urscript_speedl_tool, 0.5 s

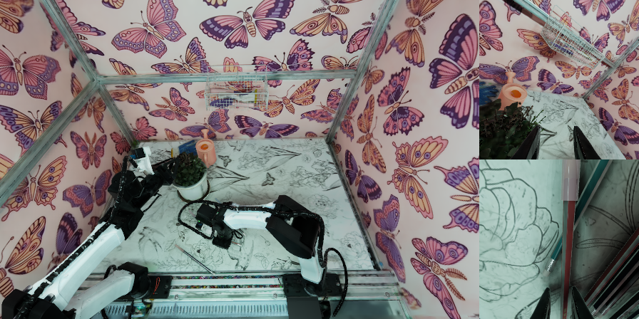R -79 846 280, -8 100 3, 32 -1 95, 23. L -244 549 456, 46 4 89, 76 -54 -37, 33. Camera 864, -2 77 64, 100 2 0

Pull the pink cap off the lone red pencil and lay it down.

speedl(in_tool([-0.025, -0.002, 0.019, 0.00, -0.11, 0.00]), a=5) # right
rq_move(200) # right
speedl(in_tool([0.000, 0.000, 0.000, 0.00, 0.00, 0.00]), a=5) # left
rq_move(169) # left
